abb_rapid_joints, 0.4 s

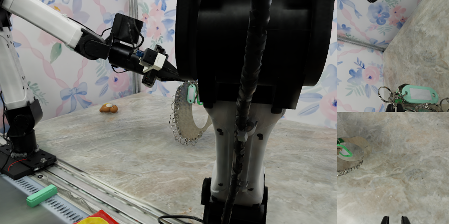R joints 21 58 70 -64 -3 -9, 237 -209 265, 56 25 -79, 49 -87 6, 11. L joints -47 80 47 14 20 73, 261 -43 228, 37 -88 -30, -48 9 -87, 2. Camera -304 -423 361, 76 57 -31, 60 -80 -1
T_ROB_R: MoveAbsJ [20.9,57.8,70.2,-64.3,-2.8,-9.0], vmax, fine, tool0;
T_ROB_R: g_MoveTo 11.0;
T_ROB_L: MoveAbsJ [-46.8,79.7,47.5,13.9,20.3,73.4], vmax, fine, tool0;
T_ROB_L: g_MoveTo 1.7;

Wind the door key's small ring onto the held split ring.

T_ROB_R: MoveAbsJ [-8.8,53.0,56.7,-51.1,-38.1,-34.2], vmax, fine, tool0;
T_ROB_R: g_MoveTo 10.6;
T_ROB_L: MoveAbsJ [-45.2,86.1,54.9,12.7,16.4,56.5], vmax, fine, tool0;
T_ROB_L: g_MoveTo 0.0;
